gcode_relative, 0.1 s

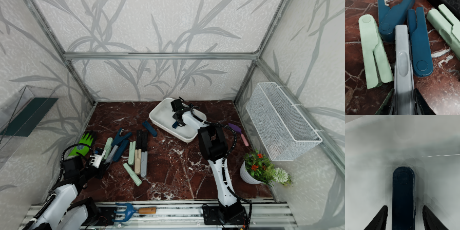R 547 -125 35, 55 -6 -83, -57 -76 -32, 45. L 236 310 32, 66 -23 -72, -32 -95 1, 26. Camera -47 -60 795, 64 0 -77, -1 -100 0

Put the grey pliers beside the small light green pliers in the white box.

T1 G91 G1 X-5.5 Y-0.8 Z7.6 A-0.8 B0.5 C2.3 S45.8
T2 G91 G1 X0.3 Y-1.3 Z10.3 A0.0 B0.2 C-0.2 S20.2
